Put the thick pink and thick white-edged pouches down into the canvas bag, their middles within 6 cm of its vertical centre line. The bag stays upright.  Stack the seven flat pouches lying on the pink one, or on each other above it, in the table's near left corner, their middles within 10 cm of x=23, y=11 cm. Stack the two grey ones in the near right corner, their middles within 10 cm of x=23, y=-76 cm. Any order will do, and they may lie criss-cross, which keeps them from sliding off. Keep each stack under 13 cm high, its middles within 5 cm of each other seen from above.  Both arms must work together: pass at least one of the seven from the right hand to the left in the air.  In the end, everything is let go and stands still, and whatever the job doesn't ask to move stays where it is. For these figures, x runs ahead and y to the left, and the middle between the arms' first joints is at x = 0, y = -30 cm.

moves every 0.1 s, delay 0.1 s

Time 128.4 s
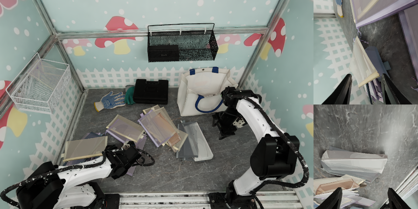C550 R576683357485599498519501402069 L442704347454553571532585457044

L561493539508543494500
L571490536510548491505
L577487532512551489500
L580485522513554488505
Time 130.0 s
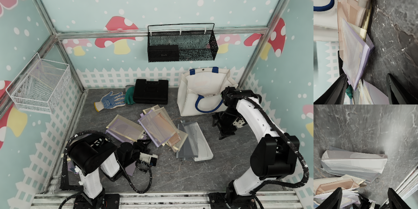C550 R576683357485599498519501402069 L493714357565538566486591461058

L507484497505505494500
L506486497504505495500
L503492497502503496500
L501495499
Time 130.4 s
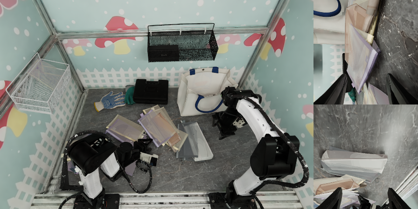C550 R576683357485599498519501402069 L495711357569533564489593465058

L499497500
hold
L498501500
L499501500
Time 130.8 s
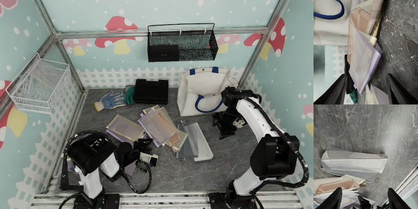C550 R576683357485599498519501402069 L496710356571531564490594466058

L499501501
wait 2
L501501506500497500500
L503501511500495501500
L510503517500495501500
L517507522500497501500
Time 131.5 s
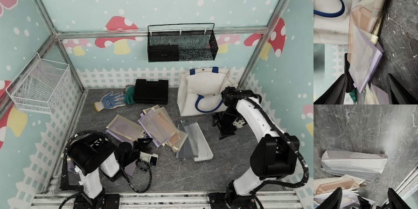C550 R576683357485599498519501402069 L496709358569530566491594466058

L519512520
L518513517
L513509510
L509508505
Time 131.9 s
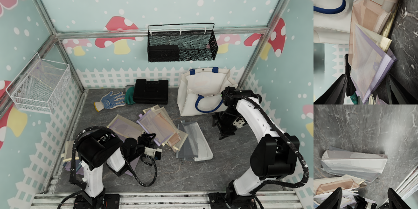C550 R576683357485599499519501402069 L500710365568529567493594467058

L505508501
L504508500498500502500
L504503500
L504498501500500502500
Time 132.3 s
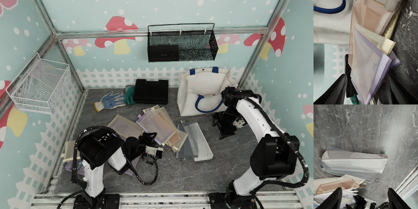C550 R576683357485599499519501402069 L501710366568529567493594467058

L505494499503501502488
L506487499507502502488
L506486498510502502474
L506486498511503502480
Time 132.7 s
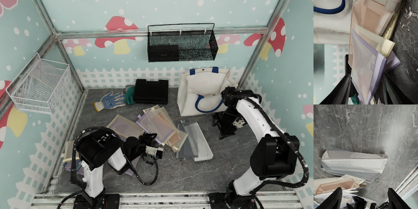C550 R576683357485599499519501402069 L501710366568529568491594468042

L506486499512503502473
L506486500513503502482
L505488499510502502482
L504492498507502502491
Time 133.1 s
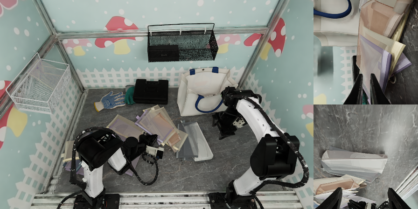C550 R576683357485599499519501402069 L502706366569523569490597477005

L503489497504501503500
L503483497503501502500
L503472497
L502469497
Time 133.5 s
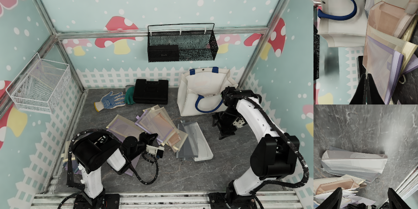C550 R576683357485599499519501402069 L503700366570519569491598482000

L502483497499500504500
L503498498498501505500
L504511499496501506500
L504510500497501505500
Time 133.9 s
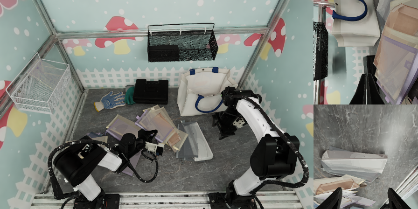C550 R576683357485599499519501402069 L502692366570518570492598483000

L504505500499500503500
L504501501
L504500501
L502501501
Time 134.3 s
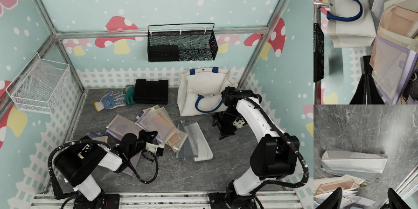C550 R576683357485599499519501402069 L503694365569521569489598481000

hold
L501502500
hold
hold
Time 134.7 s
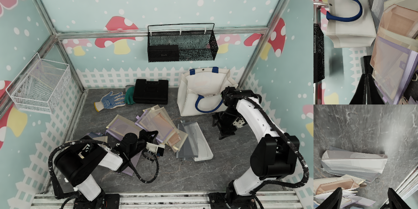C550 R576683357485599499519501402069 L503694366569521569489598482000

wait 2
L501504497498496498514
L501508494496491497514
L500512489494486494527
L495512488493482492517
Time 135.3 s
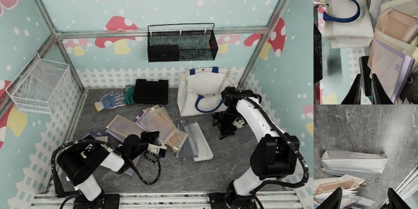C550 R576683357485599499519501402069 L505696364567523570489597479018

L489515488492479491526
L485514490491477490518
L484514494493478490522
L485513498495481491513
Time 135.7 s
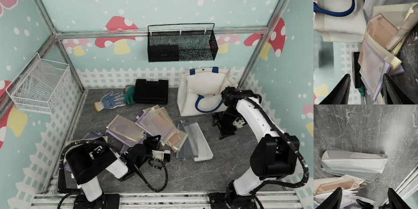C550 R576683357485599499519501402069 L506702358557526578496595470050

L486513501496484492507
L488509501497487493500
L490502501499491493500
L493500502500494494500
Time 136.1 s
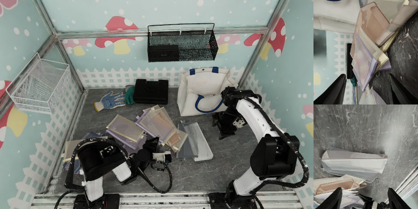C550 R576683357485599499519501402069 L504708358547528583504594466060

L495501503500496495500
L497504504500497496500
L498504505500498496500
L499501505501498496500
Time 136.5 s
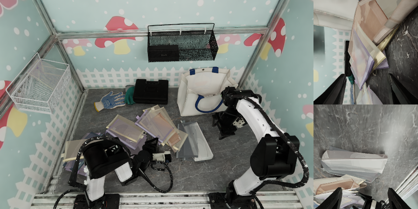C550 R576683357485599499519501402069 L503710358545529584505594465060

L500496504501499495500
L500493503502499495500
L499493502501499495500
L499494502501499496500
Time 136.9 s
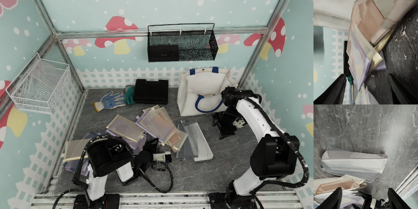C550 R576683357485599499519501402069 L504711358545528585506594466060

L499495502501499496500
L498496502500499497500
L498498502
L498500501
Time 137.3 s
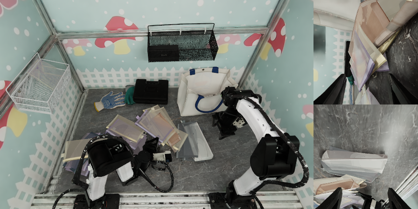C550 R576683357485599499519501402069 L504710359546526585509594466060

hold
hold
hold
L495501507
L491502514
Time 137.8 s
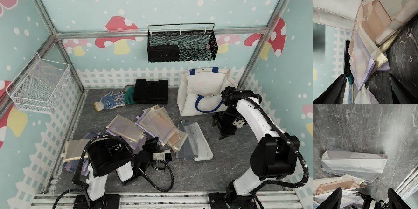C550 R576683357485599499519501402069 L504710359545526585510594466060

L496503519
L505503517
L513503513501503502500
L513503511501503502500
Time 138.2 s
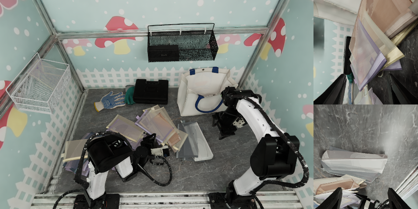C550 R576683357485599499519501402069 L502709365544525586513593466060

L509506509500503503500
L506507508499502504500
L506507507499502504500
L507507507499502504500
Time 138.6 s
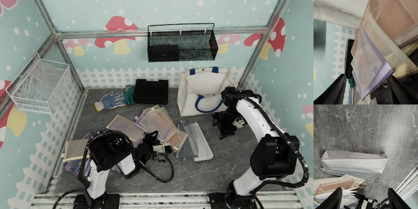C550 R576683357485599499519501402069 L504709369545524586513594467060

L507509507499502504500
L505510505498501505500
L503510502498501505500
L501509500498501505500
